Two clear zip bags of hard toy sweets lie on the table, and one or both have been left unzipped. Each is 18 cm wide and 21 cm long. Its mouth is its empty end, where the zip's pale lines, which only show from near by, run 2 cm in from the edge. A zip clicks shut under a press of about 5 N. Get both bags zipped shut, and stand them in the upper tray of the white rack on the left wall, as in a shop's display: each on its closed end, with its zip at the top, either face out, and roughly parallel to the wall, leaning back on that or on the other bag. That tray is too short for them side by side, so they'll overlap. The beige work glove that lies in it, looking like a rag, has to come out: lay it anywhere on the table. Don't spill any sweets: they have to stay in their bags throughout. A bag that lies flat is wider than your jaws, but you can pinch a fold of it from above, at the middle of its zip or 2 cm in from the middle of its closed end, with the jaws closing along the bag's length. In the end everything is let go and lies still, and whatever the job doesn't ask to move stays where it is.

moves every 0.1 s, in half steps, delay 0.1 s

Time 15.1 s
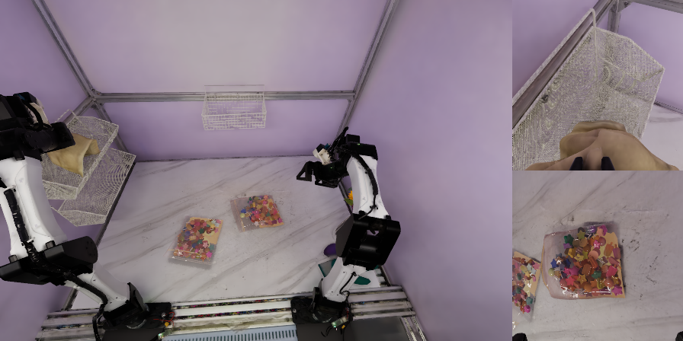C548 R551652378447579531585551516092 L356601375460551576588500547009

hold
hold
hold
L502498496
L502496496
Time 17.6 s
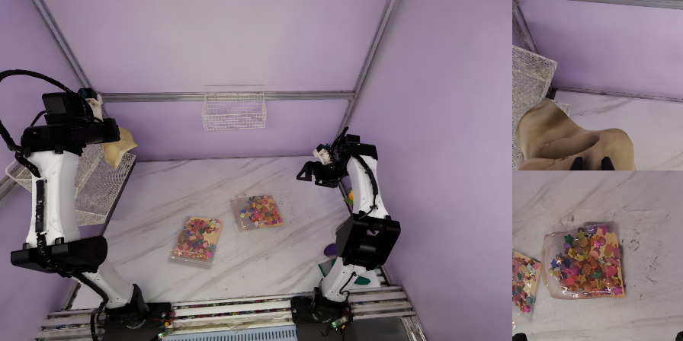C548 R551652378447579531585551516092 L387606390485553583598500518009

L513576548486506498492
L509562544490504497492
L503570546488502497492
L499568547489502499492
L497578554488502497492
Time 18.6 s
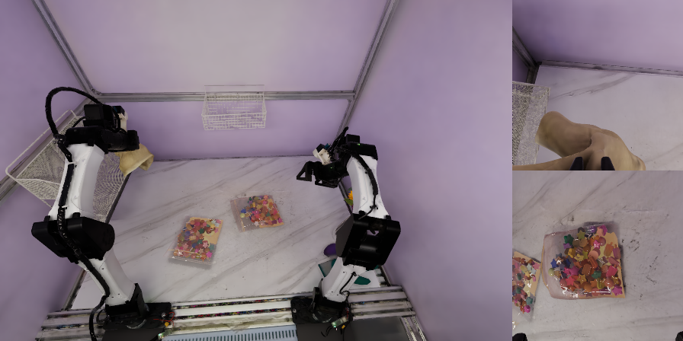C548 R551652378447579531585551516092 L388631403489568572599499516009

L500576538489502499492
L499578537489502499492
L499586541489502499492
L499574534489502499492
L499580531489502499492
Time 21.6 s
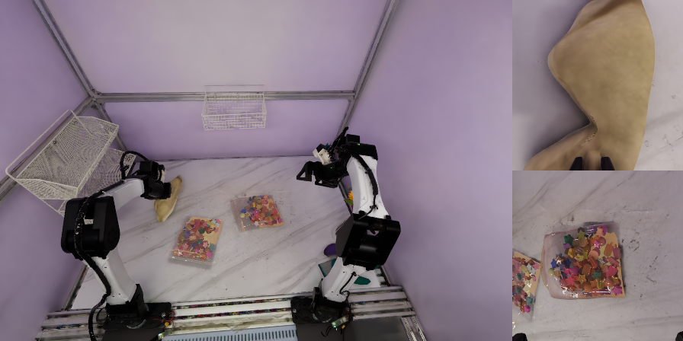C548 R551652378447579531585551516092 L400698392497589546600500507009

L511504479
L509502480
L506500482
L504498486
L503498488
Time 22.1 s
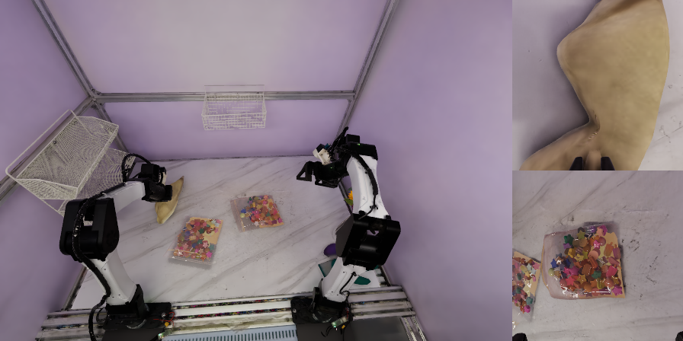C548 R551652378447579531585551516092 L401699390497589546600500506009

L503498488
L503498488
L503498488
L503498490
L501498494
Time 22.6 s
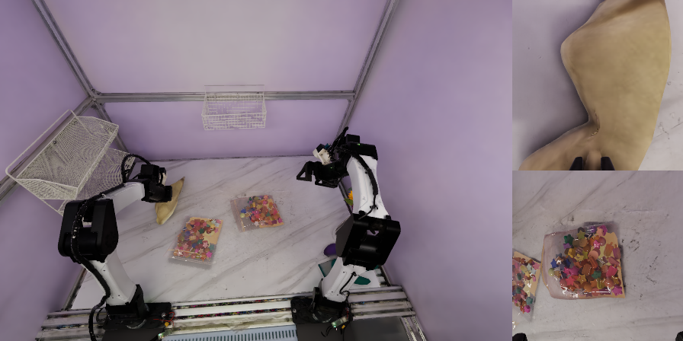C548 R551652378447579531585551516092 L402698389498589546600500506009

hold
hold
hold
hold
hold
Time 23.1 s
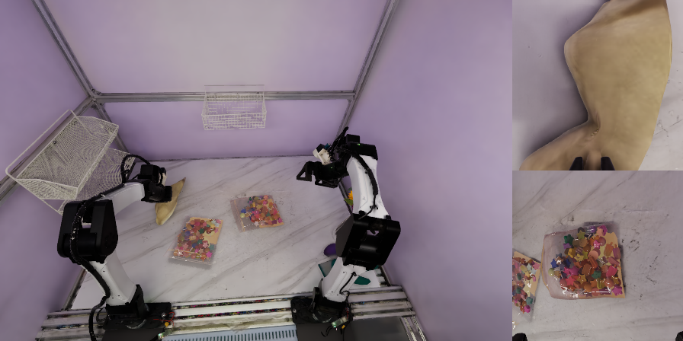C548 R551652378447579531585551516092 L402698389498589546600500506009

hold
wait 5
L502502499497502500532
L502502499497502500532
L500502500497500500524
hold
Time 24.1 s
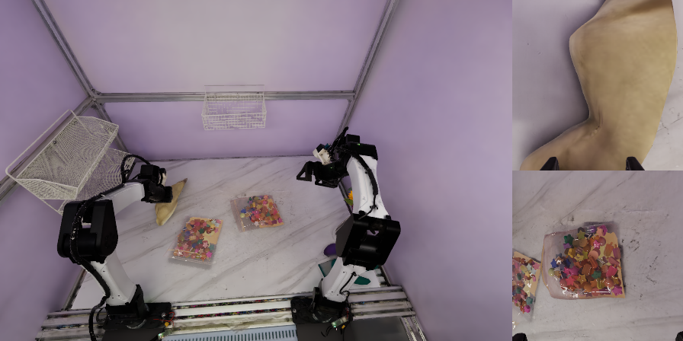C548 R551652378447579531585551516092 L402699388498589545600500506040

L498498504
L499498506
L499498506
L501498507
L499498506
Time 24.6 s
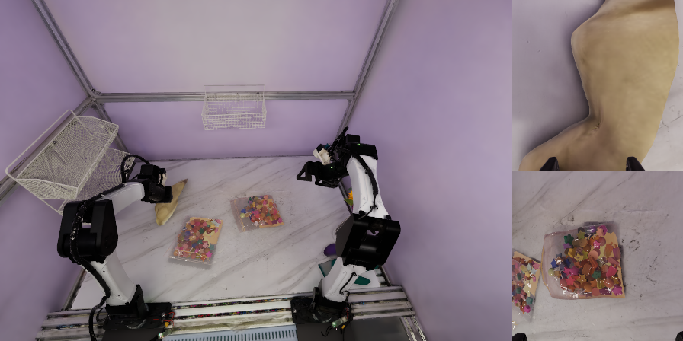C548 R551652378447579531585551516092 L402698388498589545600500506040

hold
L500504500
L500506500
L500506500
L500506500
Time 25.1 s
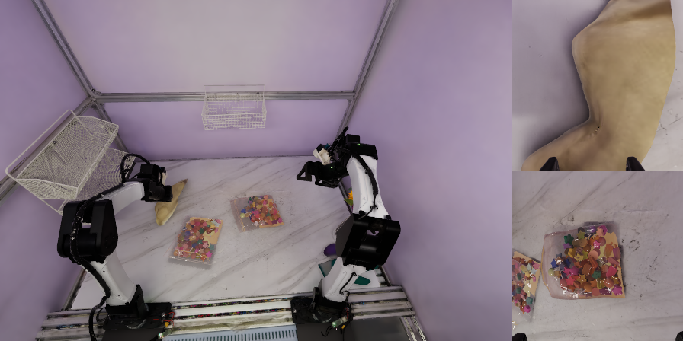C548 R551652378447579531585551516092 L402698389498589546600500506040

L500506500
L500506500
L500504500
hold
hold
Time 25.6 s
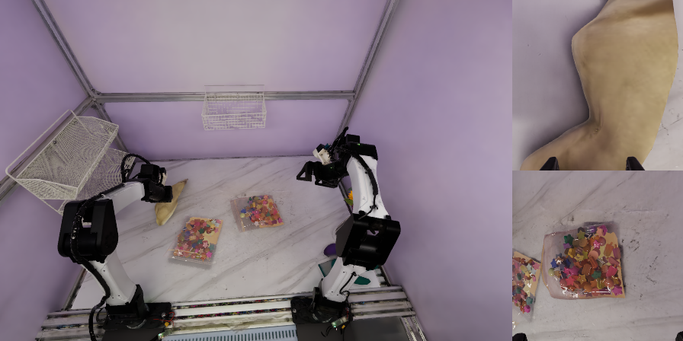C548 R551652378447579531585551516092 L402698389498589545600500506040

hold
hold
L509456485501500502496
L516414469
L531386442500500500492
L542368424500498497494
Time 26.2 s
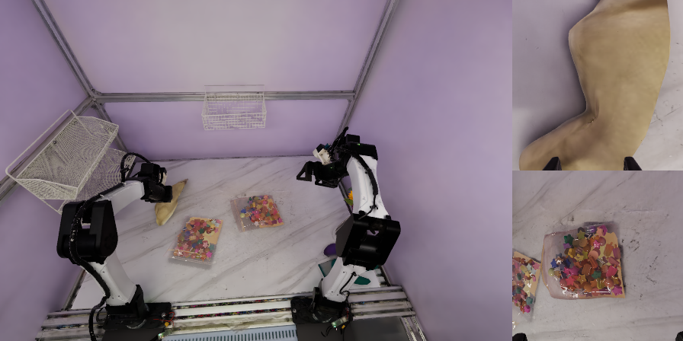C548 R551652378447579531585551516092 L404692386498590544600500505035

L545394411495494494500
L541434404485488491500
L537464399479484489500
L523482423481486492500
L523478423484482490500
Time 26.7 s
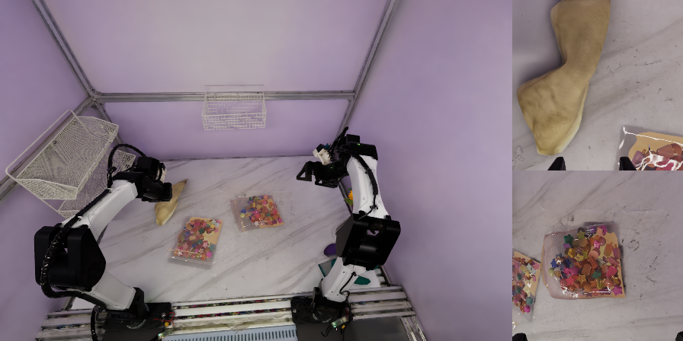C548 R551652378447579531585551516092 L413677372501592540600495508032

L525474419486476488500
L531468414486472486500
L534470404482466484500
L532478398479458481500
L521488420482466486500
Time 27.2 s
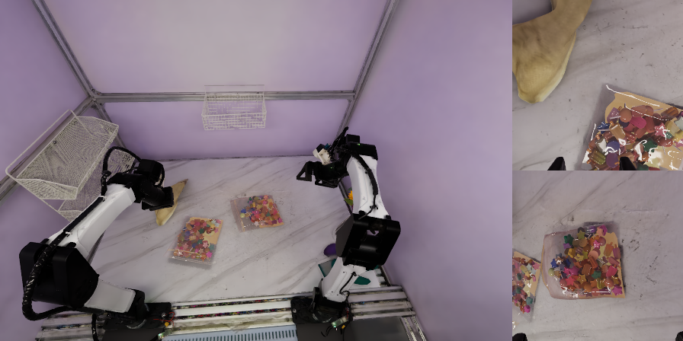C548 R551652378447579531585551516092 L420672359504594533596488524032

L520492423482462486500
L521498420480458485500
L526500413478452482500
L523500410478448482500
L520506413476444483500
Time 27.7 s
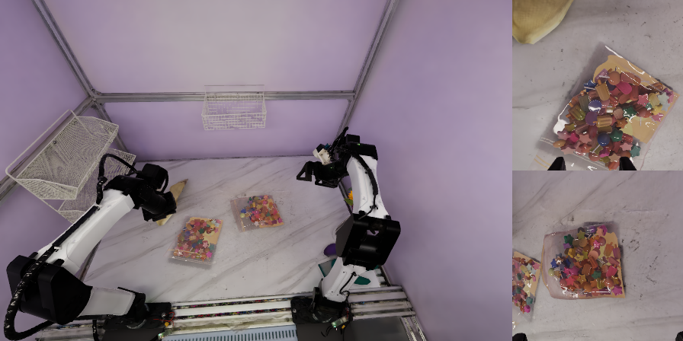C548 R551652378447579531585551516092 L426669348506597525587482547032

L518512417475442484500
L518514422474442487500
L516514424474442487500
L514516428476442489500
L513518429474442490500
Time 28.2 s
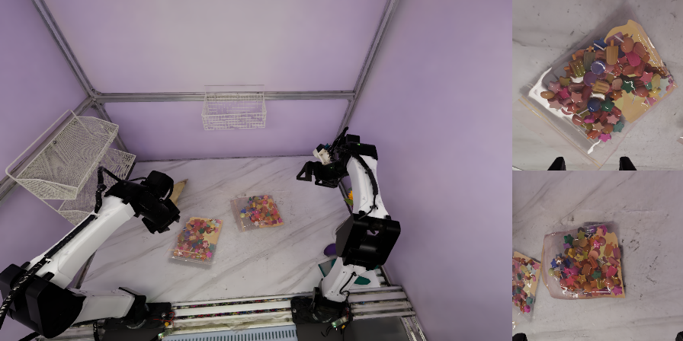C548 R551652378447579531585551516092 L431670338508598516566482573032

L512518432475442491500
L512520434474442493500
L505516448481456495500
L502514450482458496500
L501514453483462498500
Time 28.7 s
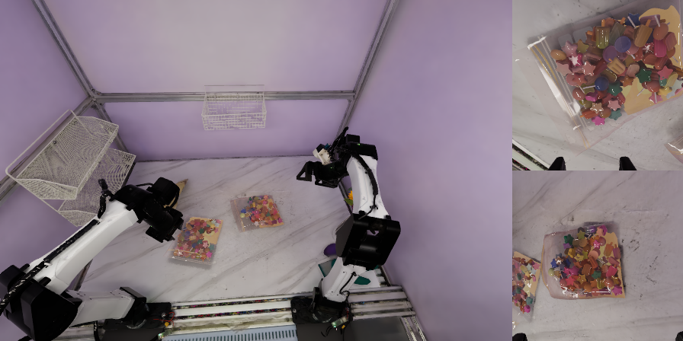C548 R551652378447579531585551516092 L435672331510599510541487590032

L503516452482464499500
L498514458484472500500
L496514460484474500500
L496514460486476501500
L496514457483476501500
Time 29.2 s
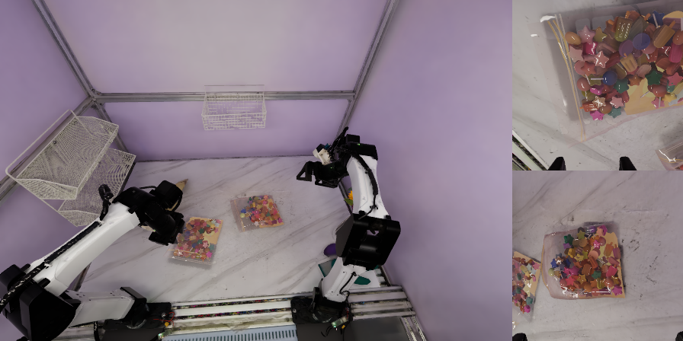C548 R551652378447579531585551516092 L437673329511599506524491597032

L498514456483474501500
L495514458486478501500
L493512462487484503500
L490510467490490503500
L488506472491494502500
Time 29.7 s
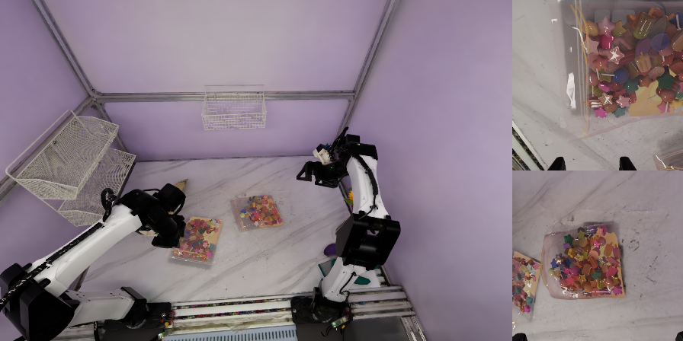C548 R551652378447579531585551516092 L439674326511599503514495599032

L488506472492496503500
L488506472492498503500
L489506476492500503500
L492504483494500502500
L495504491
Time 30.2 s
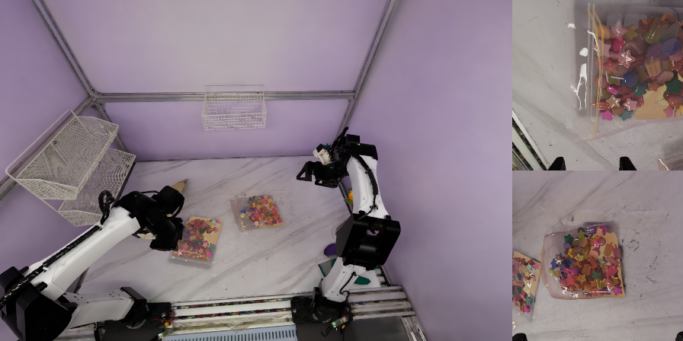C548 R551652378447579531585551516092 L437675323510599501512498599032

L498502497
hold
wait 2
L513526510
L526550517500502500500
L534566524
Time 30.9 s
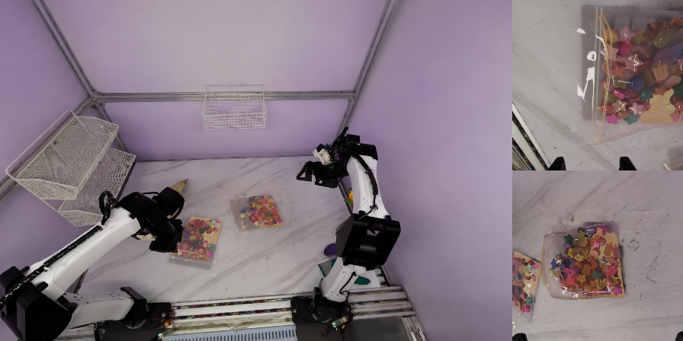C548 R551652378447579531585551516092 L437678322509600499513500599032

L537574527503502498500
L533576525508502497500
L526574520509502495500
L522568515509502495500
L518546519509500495500
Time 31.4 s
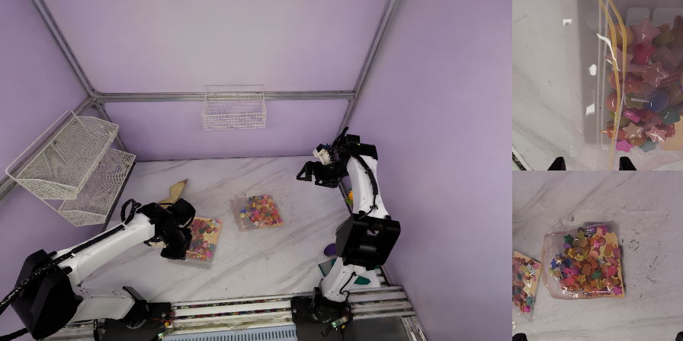C548 R551652378447579531585551516092 L441693322508600496515503599032

L518540519508500497500
L515538519508500497500
L513540513
L509534511
L510528513
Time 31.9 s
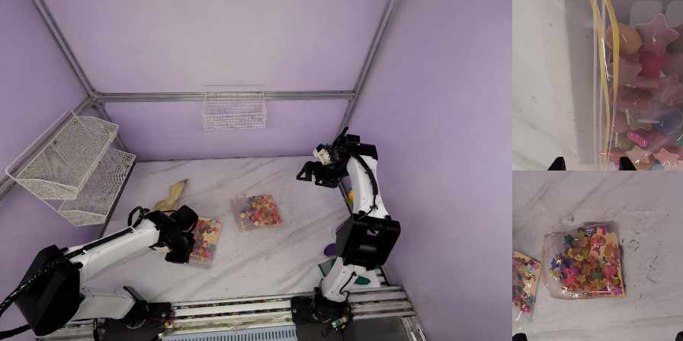C548 R551652378447579531585551516092 L442700322510600498516500599032

L508528514
L507530512
L506532511
L507530512
L507524512
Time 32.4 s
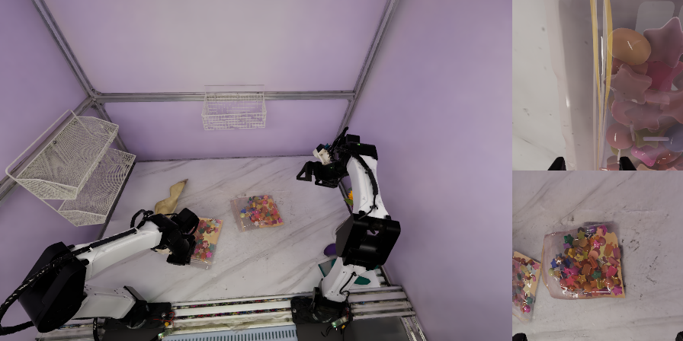C548 R551652378447579531585551516092 L442704322510600498516501599032

L507516512
L507512512
L505512509
L505512509
L505512509
L505512509
L505512509
L505510509
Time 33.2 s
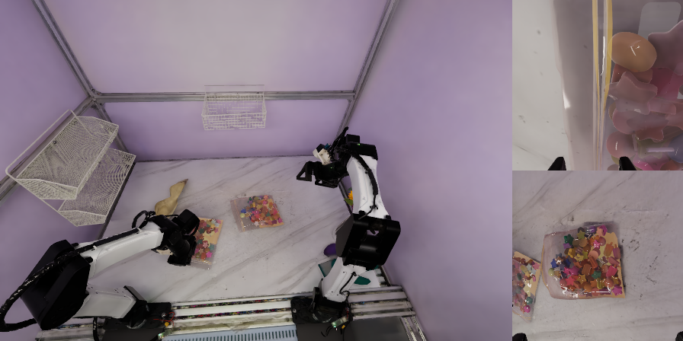C548 R551652378447579531585551516092 L442705322509600498516501599031

L505508509
L505508509
L505508509
L505506509
L505506509
L505508509
L505508509
L505506509
L505506509
L503508508503500500469
L505506509503500500469
L502508499497500500488
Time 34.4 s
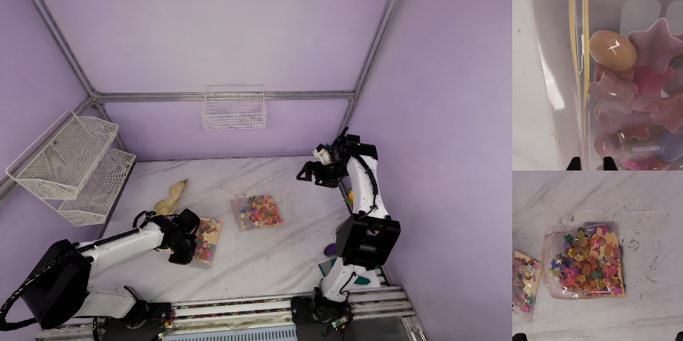C548 R551652378447579531585551516092 L443705324510599501515497599002

L501506494
L501506494
L499506496
L480498503498516501499
L460492511498532501499
L444490519498548501499
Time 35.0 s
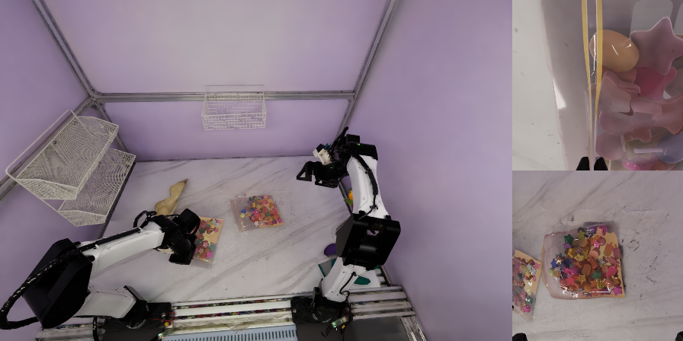C548 R551652378447579531585551516092 L442705324512599499518498598002

L434490526500558503500
L452490520501548504500
L459492522502550506500
L460494524504548505500
L458494531504546505500
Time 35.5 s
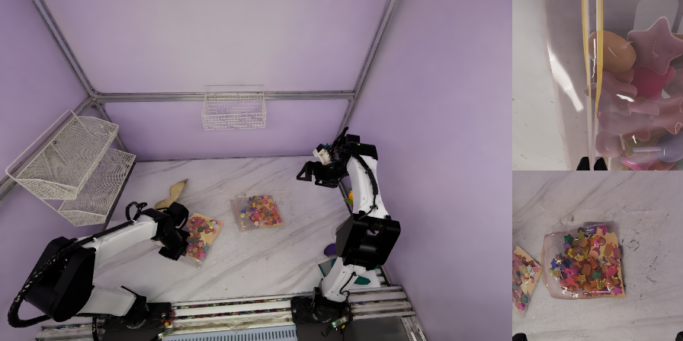C548 R551652378447579531585551516092 L434705328512599494541500591002

L467492523507536505500
L473494524507532505500
L475494523507530505500
L473494527507528505500
L474494528507526505500
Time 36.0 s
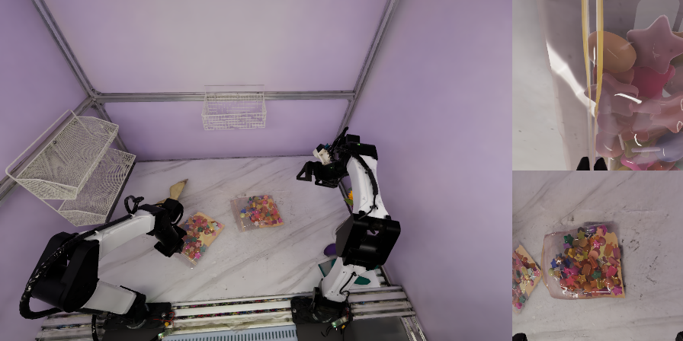C548 R551652378447579531585551516092 L430705330512599492555500584002

L475494530507524505500
L475494530508524504500
L477494529508522504500
L480494523508518504500
L486494521507512505500
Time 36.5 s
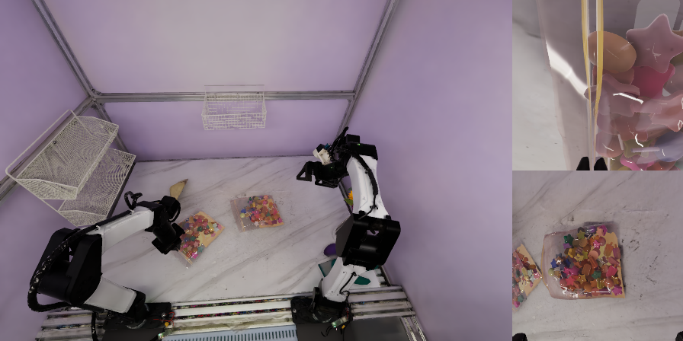C548 R551652378447579531585551516092 L427705332511599491563500578002

L489494519507510505500
L489494519507508505500
L489494519508508504500
L491494517508506504500
L491494515507502505500
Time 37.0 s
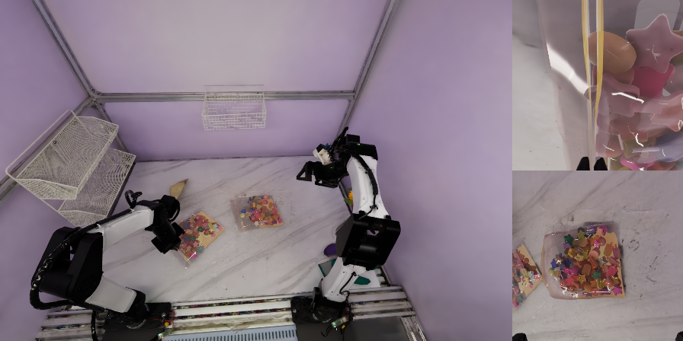C548 R551652378447579531585551516092 L426705332511599491566500575002

L493494513505500503500
L494496512505498503500
L496496511505498503500
L499496508
L499496508
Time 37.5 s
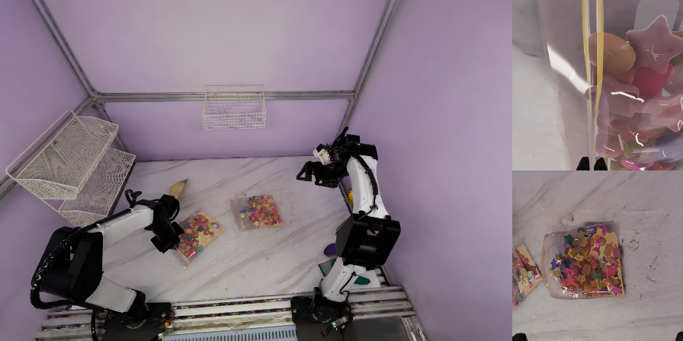C548 R551652378447579531585551516092 L426704333509599492567500574002

L499496506
L501498504
L502498503
L502498503
L502498503
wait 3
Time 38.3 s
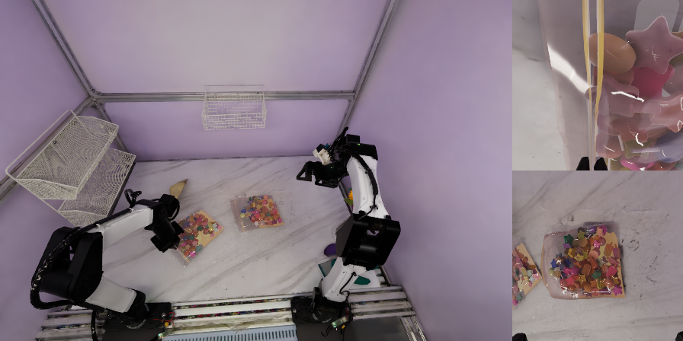C548 R551652378447579531585551516092 L425704333508599493566500575002

hold
hold
hold
hold
hold
L503500500500500497529
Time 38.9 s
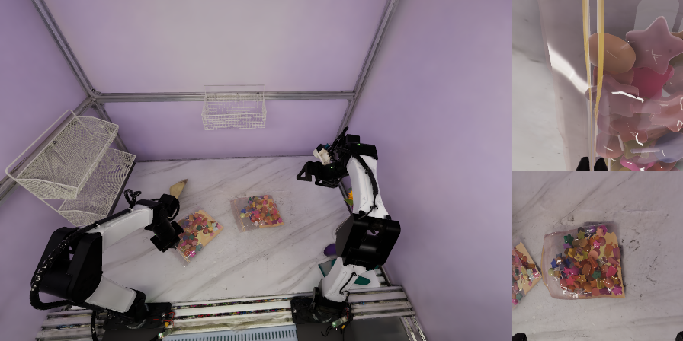C548 R551652378447579531585551516092 L425704334508599493565500576002

L503500500500500497529
L503500495498502497520
L504502482490502497500
L503502478488502497500
L503502478488502497500
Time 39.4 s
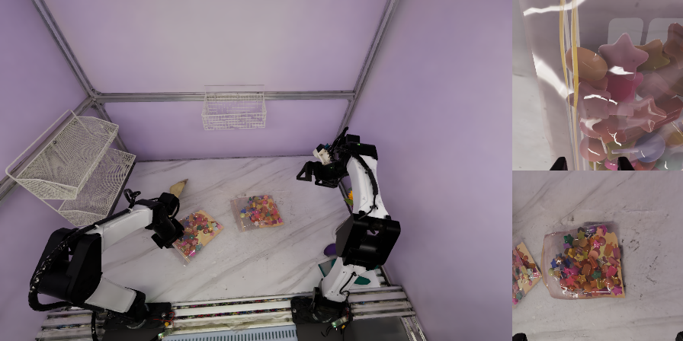C548 R551652378447579531585551516092 L425704337508600499565496576030

L504498479499500508500
L504494482512498521500
L502492486525496531500
L494494489531494539500
L486500498533490542500
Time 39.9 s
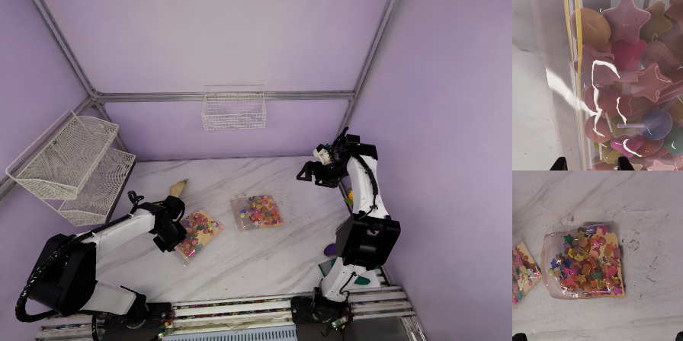C548 R551652378447579531585551516092 L428702333498600505568498573030

L484504505536488543500
L481504508539486543500
L482502509542486543500
L482502512543486545500
L480504513545486544500
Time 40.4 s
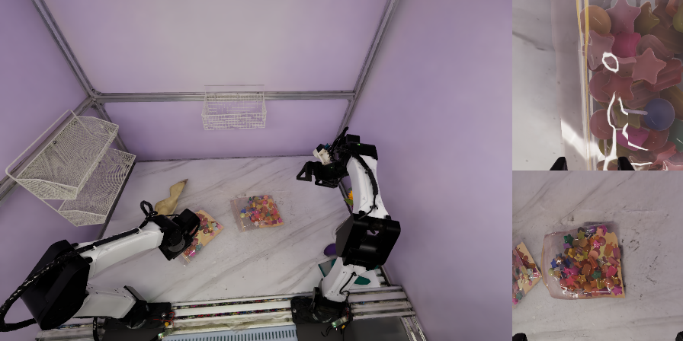C548 R551652378447579531585551516092 L429703332474593525569500573030

L476512511538486539500
L475516510533488532500
L477514510528490526500
L481514508521492519500
L482514504513494513500
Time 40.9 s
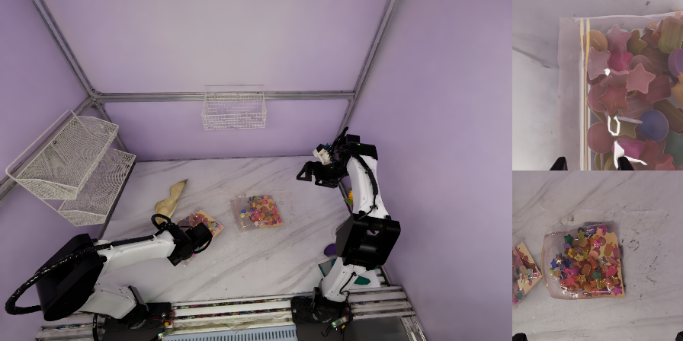C548 R551652378447579531585551516092 L428704333458582540567498575030

L484514500507494509500
L486514498505496506500
L488514497502496506500
L486514496499498506500
L489514493
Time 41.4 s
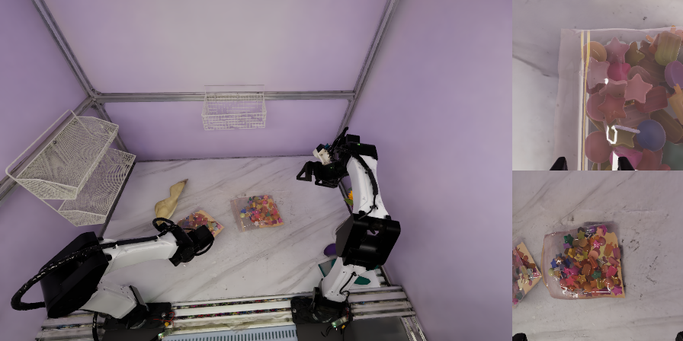C548 R551652378447579531585551516092 L428704334455579543565496576030

L491514492
L493512491
L494510489494500502500
L494508489494500502500
L494508489493500501500
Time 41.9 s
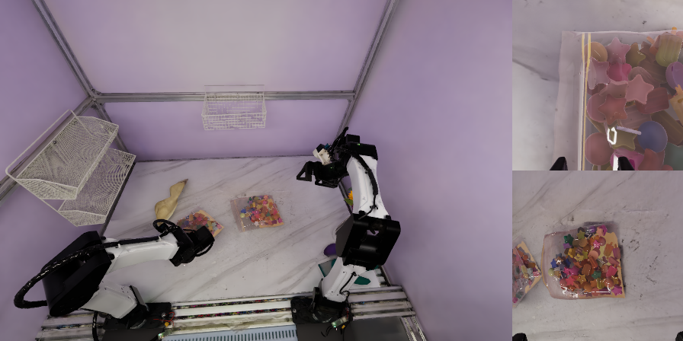C548 R551652378447579531585551516092 L427705334455578544565495576030

L494508489493500501500
L494508489493500501500
L496508488493500501500
L494508489491500502500
L494508489493500501500
L496508488493500501500
L494508489493500501471
L494508489491500502470
L494508487490500503488
L497506490493500501500
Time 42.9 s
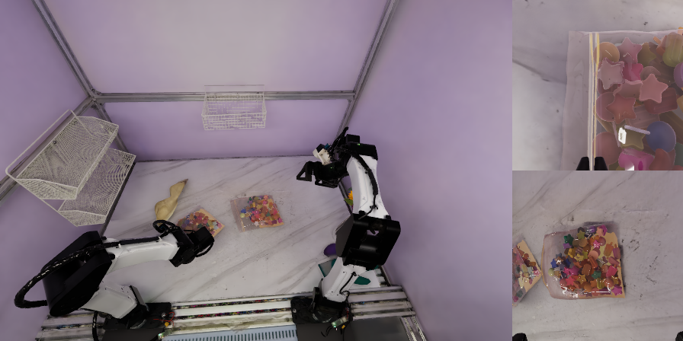C548 R551652378447579531585551516092 L427705334454577544565495576002

L497506490493500501500
L497504490493500501500
L490470490493500501499
L481436492493500501499
L466404496487502506499
L456378509487506510499
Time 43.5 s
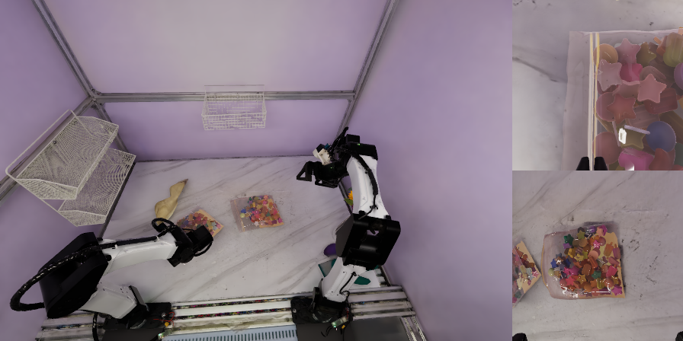C548 R551652378447579531585551516092 L424702332453580538565501576002

L448360531485514520499
L441354542483520526499
L438364541481522531499
L439374536482524532499
L449398525487522528499
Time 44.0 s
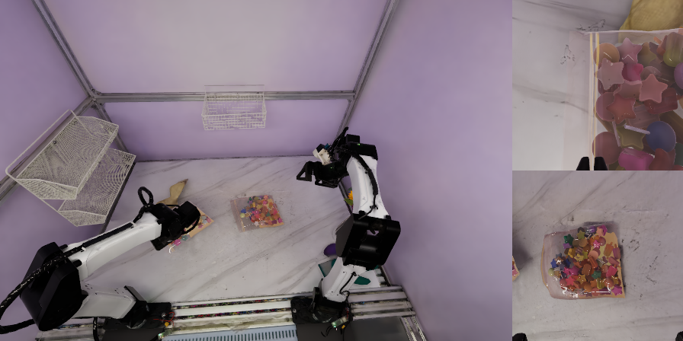C548 R551652378447579531585551516092 L415682337448581527568520570002

L457416523493520526499
L471436521501514520499
L482446522510510515499
L490450526516506510499
L492452529520502509499
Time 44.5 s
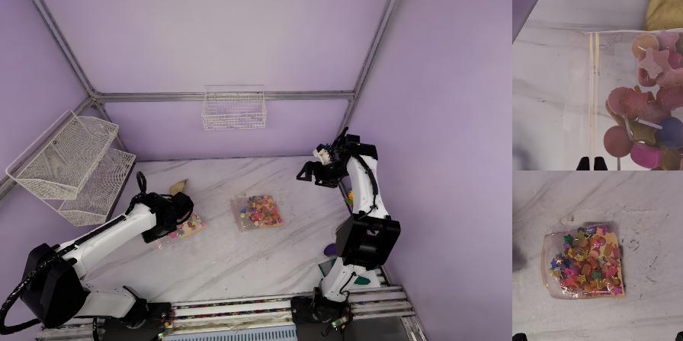C548 R551652378447579531585551516092 L411677336444580522572534561002

L492452529523500507499
L494452531525500506499
L495456529522500505499
L493466521518500504499
L494478512512500503499
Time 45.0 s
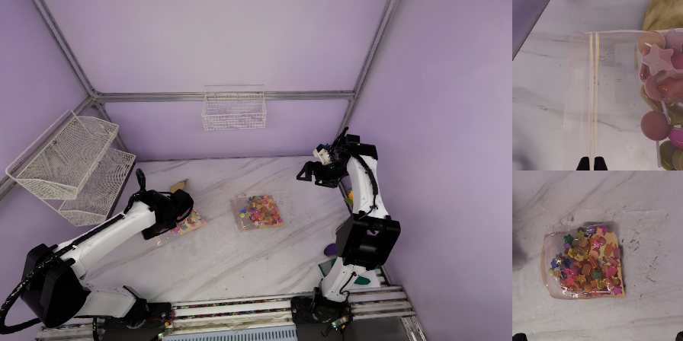C548 R551652378447579531585551516092 L410673339442577527571532562002

L497488505508500501499
L498496504
hold
hold
hold
